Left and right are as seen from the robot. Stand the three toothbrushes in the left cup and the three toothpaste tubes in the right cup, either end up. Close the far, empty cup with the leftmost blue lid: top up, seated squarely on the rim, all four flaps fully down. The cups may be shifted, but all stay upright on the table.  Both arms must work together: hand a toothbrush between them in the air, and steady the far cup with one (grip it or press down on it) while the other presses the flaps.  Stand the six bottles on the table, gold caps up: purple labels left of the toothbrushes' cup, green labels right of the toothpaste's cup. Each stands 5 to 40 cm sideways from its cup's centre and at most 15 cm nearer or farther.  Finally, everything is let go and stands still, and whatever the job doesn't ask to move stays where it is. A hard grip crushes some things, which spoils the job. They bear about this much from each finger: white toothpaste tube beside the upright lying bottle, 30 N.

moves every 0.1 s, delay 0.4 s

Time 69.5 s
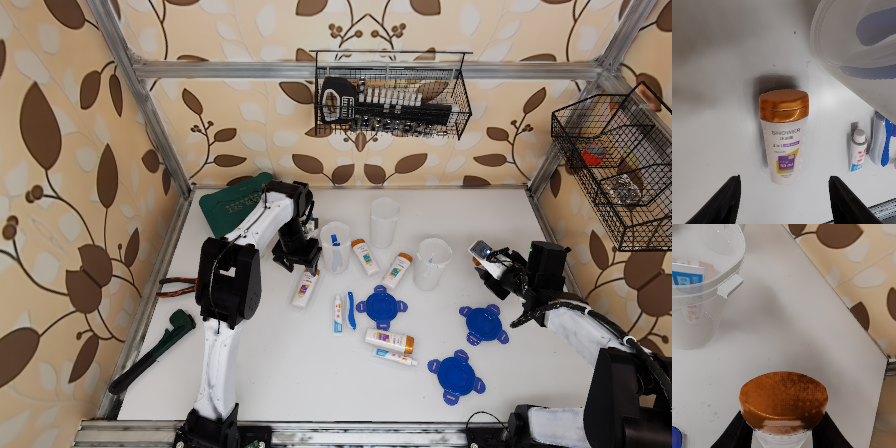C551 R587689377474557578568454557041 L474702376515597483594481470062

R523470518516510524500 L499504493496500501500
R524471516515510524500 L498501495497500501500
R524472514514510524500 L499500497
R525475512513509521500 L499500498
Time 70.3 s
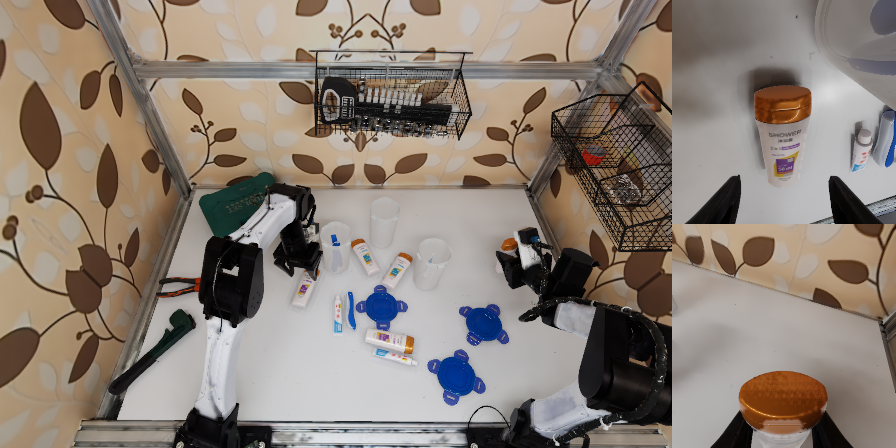C551 R604689384477536590595490528041 L474704373513597478594481471062

R526491510512497496500
R516489512513497494500
R509489511513496493500
R505484511512496493500
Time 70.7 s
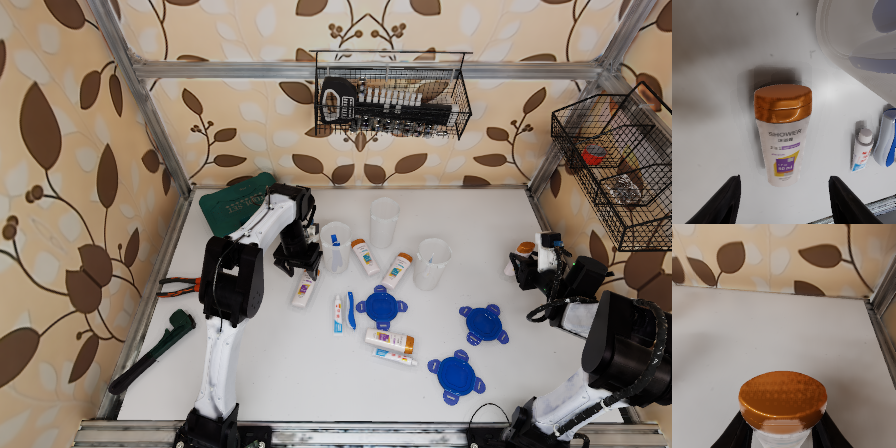C551 R615694384481534592598505519041 L474704373513597478594481472062

R504487509510497493500
R503491508509498494500
R503494507508498495500
R503497506506498496500
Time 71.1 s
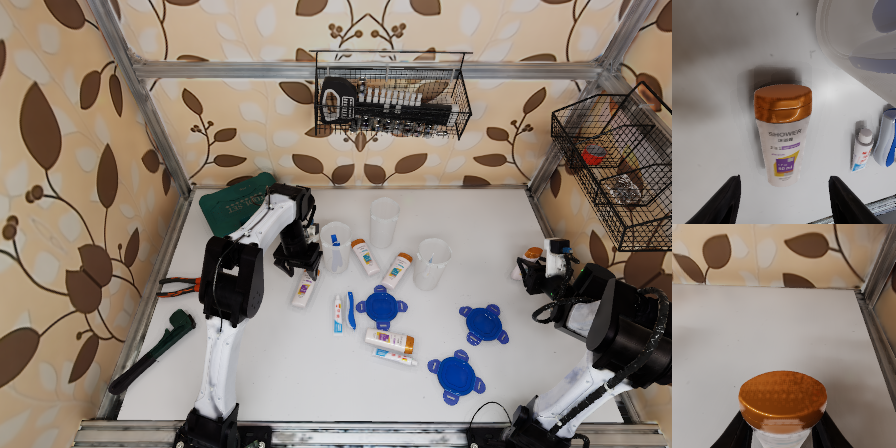C551 R620698385481532593598506518041 L474704373513597478594481472062

R503500504505499497500
R503503503503499497500
R502506503502500498500
R502506502
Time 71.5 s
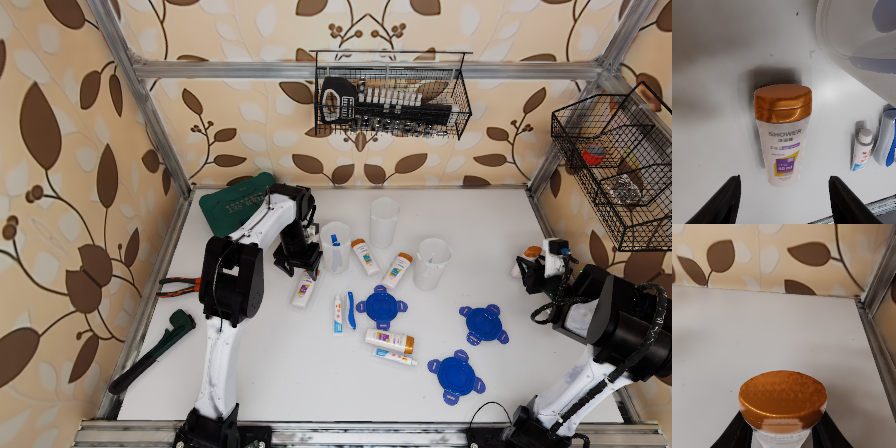C551 R620698386480528594598503520041 L474704373513597478594481472062

R502506501
R502506501
R502506500
R502506500
